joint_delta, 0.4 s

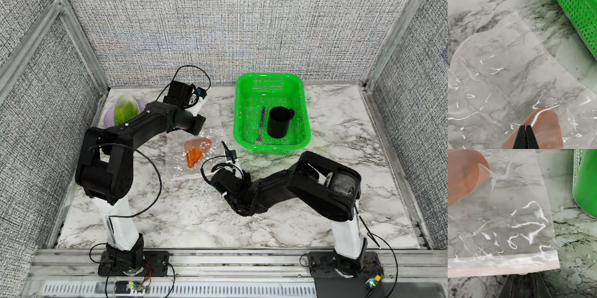R joints 61 114 51 16 37 34, 299 19 13, 79 16 -59, 20 -98 0, 15. L joints -18 107 78 -26 5 10, 448 138 109, 51 -27 -82, -50 -87 -2, 0. Camera -174 17 863, 56 3 -83, 1 -100 -3

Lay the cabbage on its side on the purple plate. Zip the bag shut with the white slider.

R549555630393532546490 L500503503483506502501
